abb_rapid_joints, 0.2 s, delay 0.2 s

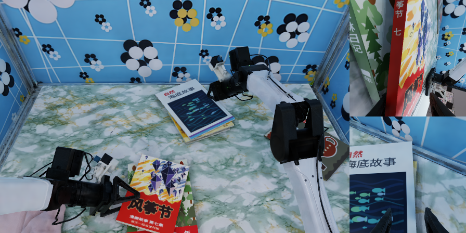R joints 10 153 138 -38 -16 -12, 634 -147 54, 53 36 -76, 48 -87 -8, 45. L joints -10 83 24 -1 56 -30, 218 121 61, 11 -86 -50, -1 -50 87, 58. Camera -101 12 716, 68 -1 -73, -1 -100 0
T_ROB_R: MoveAbsJ [10.0,153.2,138.4,-37.9,-15.9,-12.0], vmax, fine, tool0;
T_ROB_R: g_MoveTo 44.8;
T_ROB_L: MoveAbsJ [-10.4,83.1,24.0,-0.8,55.8,-29.7], vmax, fine, tool0;
T_ROB_L: g_MoveTo 58.0;

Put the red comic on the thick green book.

T_ROB_R: g_MoveTo 45.3;
T_ROB_L: MoveAbsJ [-10.3,82.0,23.9,-3.6,59.2,-32.2], vmax, fine, tool0;
T_ROB_L: g_MoveTo 59.3;
